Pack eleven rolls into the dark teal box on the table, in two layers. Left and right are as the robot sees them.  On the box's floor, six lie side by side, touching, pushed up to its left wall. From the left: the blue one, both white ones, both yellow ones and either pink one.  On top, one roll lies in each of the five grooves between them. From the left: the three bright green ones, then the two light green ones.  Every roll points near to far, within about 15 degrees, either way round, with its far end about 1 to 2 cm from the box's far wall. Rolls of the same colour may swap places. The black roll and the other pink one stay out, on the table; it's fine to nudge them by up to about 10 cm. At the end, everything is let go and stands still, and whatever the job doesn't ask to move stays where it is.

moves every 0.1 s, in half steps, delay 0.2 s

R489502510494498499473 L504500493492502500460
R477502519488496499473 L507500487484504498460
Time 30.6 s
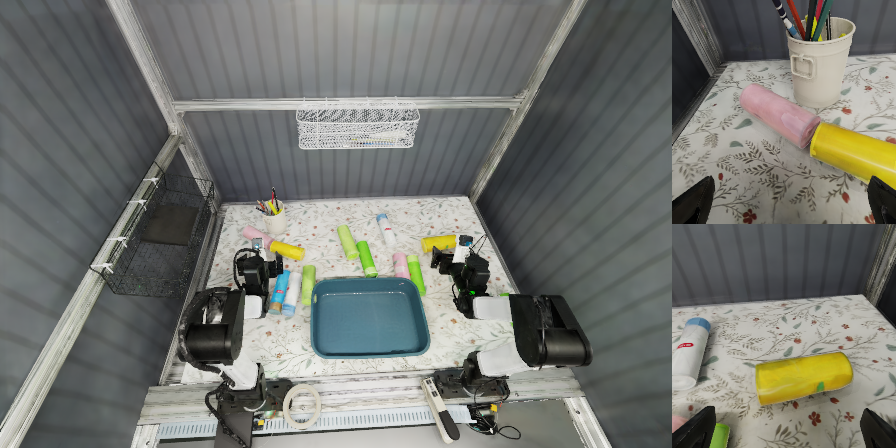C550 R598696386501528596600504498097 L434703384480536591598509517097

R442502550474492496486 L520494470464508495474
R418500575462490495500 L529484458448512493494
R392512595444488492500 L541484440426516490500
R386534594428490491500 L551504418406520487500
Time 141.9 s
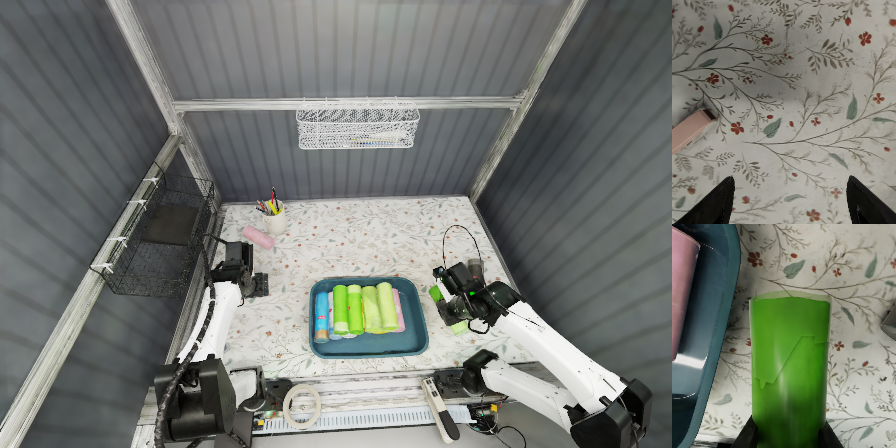C550 R578697331507595532594483530033 L435697349493592537599503512070

R337470526519538521490 L512482517510508494500
R329470526519532521490 L510482517510506494500
R325474525517528523490 L510482517510506492500
R322474522516524520490 L506482516510504494500
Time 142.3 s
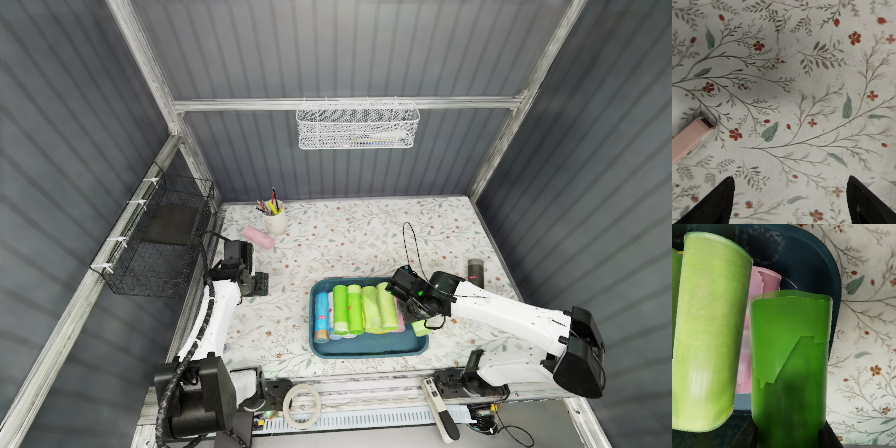C550 R552697332508595531597486519033 L436697349495592538600503508070

R322476520514520520490 L505486514509502496500
R323476516512518519490 L501490511507502498500
R325478515510516517490 L501492506
R343480511509514515490 L500494502
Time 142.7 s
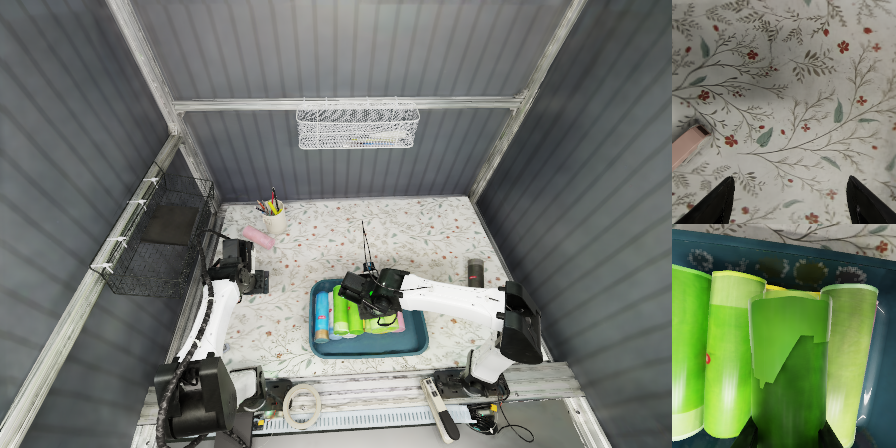C550 R521696334502594533599494512033 L437696351498591541600500506070

R360482507507512512490 L500496502
R405484501506510508490
R436484499505508503490
R474486498504506499490
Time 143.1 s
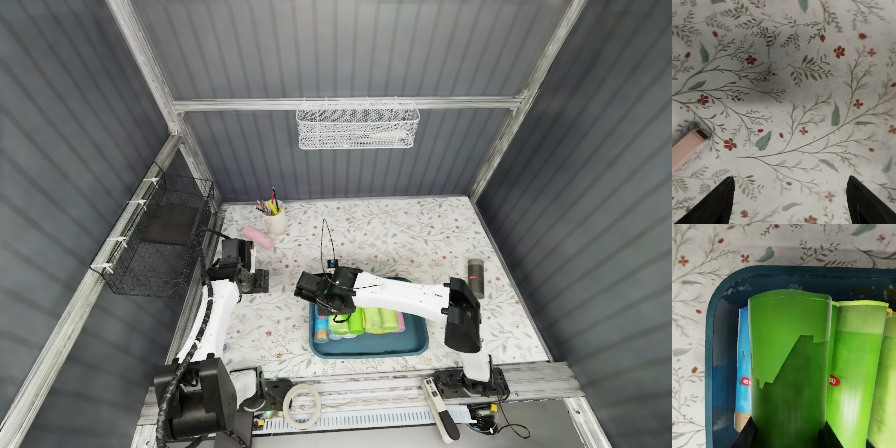C550 R495696335495594534600502508033 L437695351498591542600499506070

R490486498504506499490
R500488498504504499490
R499486498506504499490
R494486499506502501490
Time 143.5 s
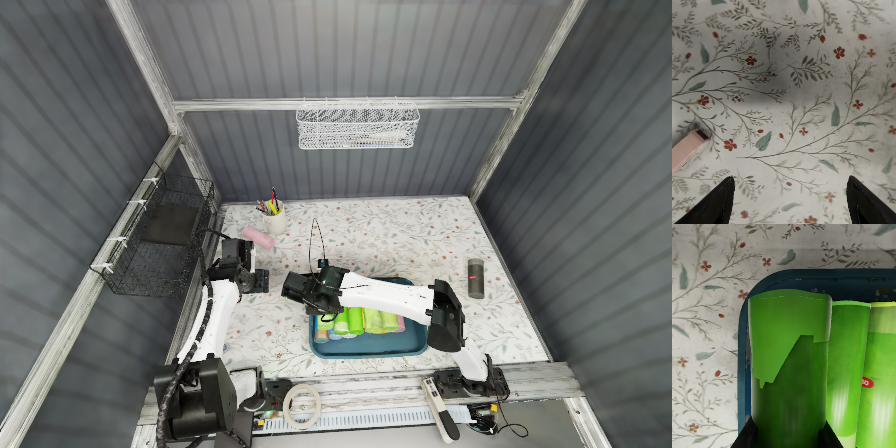C550 R493696335497594534600501506033 L437695351498591542600499506070

R494486501508502502490
R493488502508500502490
R497492503506502501490
R499494506
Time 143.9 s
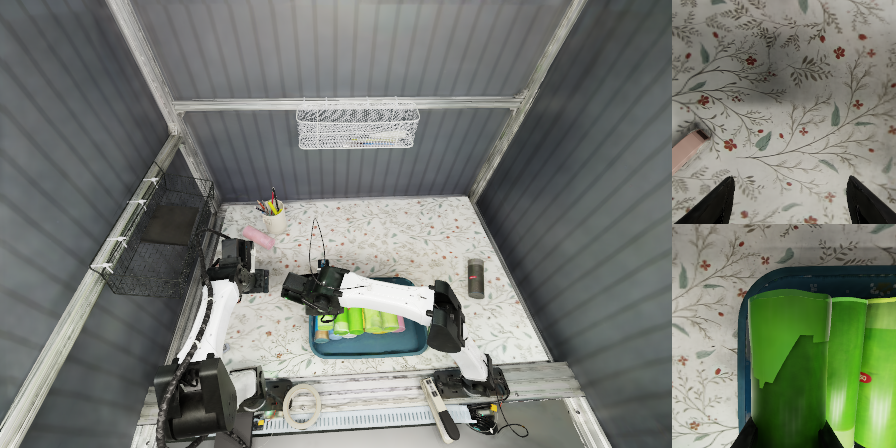C550 R492695334497594535600501506033 L437695351498591542600499506070

R499496506
hold
hold
hold
